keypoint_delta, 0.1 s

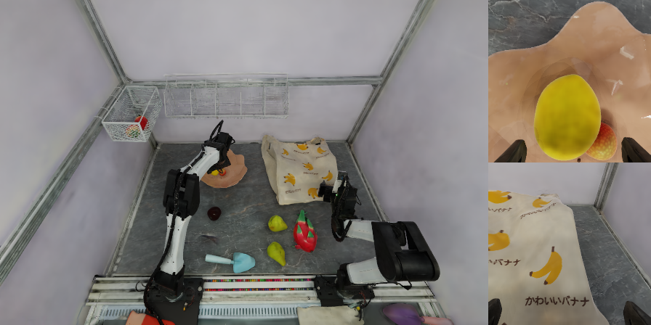R 395 765 500, 26 31 91, 96 -11 -24, 96. L -150 803 639, -23 88 40, 87 1 49, 73. Camera 882, -1 77 64, 100 1 0

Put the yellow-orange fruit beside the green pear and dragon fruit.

R500500500500499500500500500 L493517512500502500495500491
